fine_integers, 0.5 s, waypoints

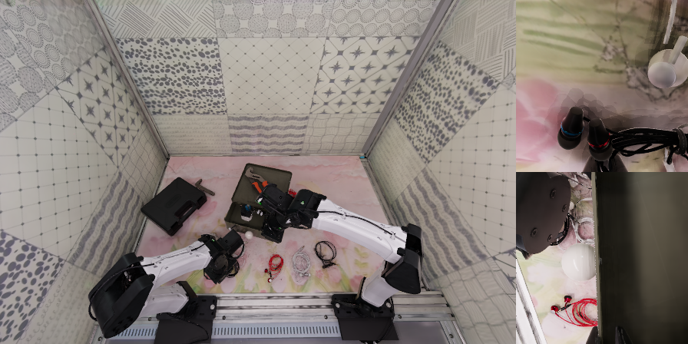R 194 33 204, 13 38 -92, 95 -32 0, 13. L 110 187 13, -1 -3 -100, 73 -68 1, 11. Camera -101 57 878, 64 0 -77, -1 -100 0
19375,3349,20405,-23313,-16645,-4819,1275,11012,18703,1313,28570,12428,-412,1135

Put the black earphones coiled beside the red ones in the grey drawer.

19360,3342,20390,-23314,-16647,-4805,1230,11447,18229,6291,28367,12333,-343,0
